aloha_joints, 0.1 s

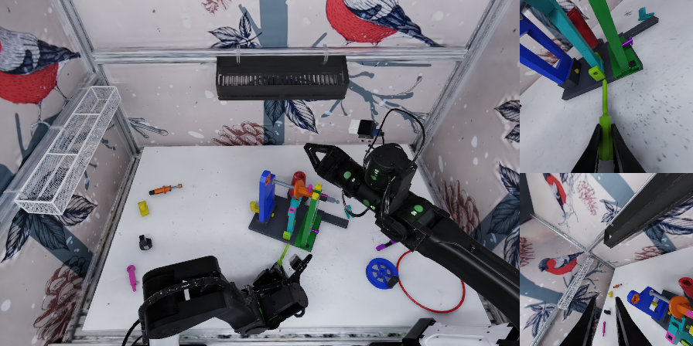R joints 38 71 69 -2 1 49, 339 -47 407, 79 60 -8, 34 -55 -76, 26. L joints -71 104 32 25 -50 -7, 228 19 36, 87 -17 -46, -41 -77 -49, 14. Camera -126 71 876, 65 0 -76, -1 -100 0
[-1.243, 1.816, 0.556, 0.440, -0.876, -0.115, 0.15, 0.661, 1.245, 1.208, -0.030, 0.020, 0.858, 0.28]

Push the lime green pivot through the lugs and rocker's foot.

[-1.215, 1.856, 0.549, 0.534, -0.931, -0.082, 0.09, 0.661, 1.245, 1.208, -0.030, 0.020, 0.858, 0.29]
